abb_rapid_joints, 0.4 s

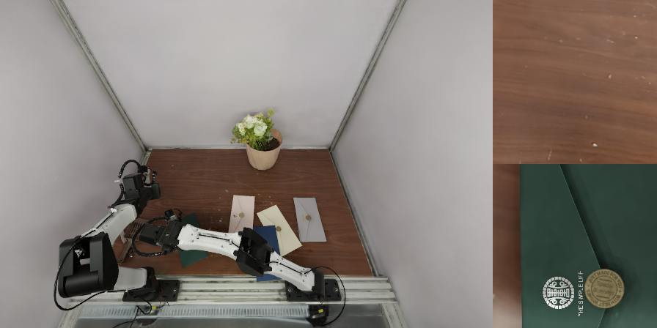R joints 77 143 134 -64 21 49, 174 213 82, 38 15 -91, 41 -91 1, 79. L joints 10 81 45 -4 0 0, 391 373 129, 74 13 -66, 17 -99 0, 0. Camera -107 -60 903, 63 0 -77, 0 -100 -1
T_ROB_R: MoveAbsJ [77.0,142.5,134.4,-63.9,20.7,48.7], vmax, fine, tool0;
T_ROB_R: g_MoveTo 79.1;
T_ROB_L: MoveAbsJ [9.5,80.9,44.6,-4.2,-0.3,-0.2], vmax, fine, tool0;
T_ROB_L: g_MoveTo 0.0;

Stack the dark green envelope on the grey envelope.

T_ROB_R: MoveAbsJ [77.9,147.7,140.5,-68.3,22.1,48.9], vmax, fine, tool0;
T_ROB_R: g_MoveTo 79.6;
